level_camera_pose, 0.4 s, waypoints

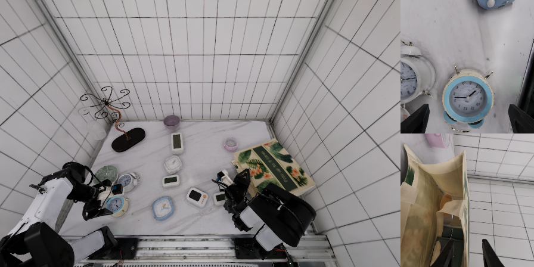R 220 683 336, 52 6 85, -5 -99 10, 33. L -387 707 213, 34 94 6, 21 -1 -98, 91. Camera 800, 0 76 65, 100 0 0
R555671334552506585495401510033 L403677303534594506521499402091

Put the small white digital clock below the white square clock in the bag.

R551670335549505587497400507034 L403677303534594506521499402093
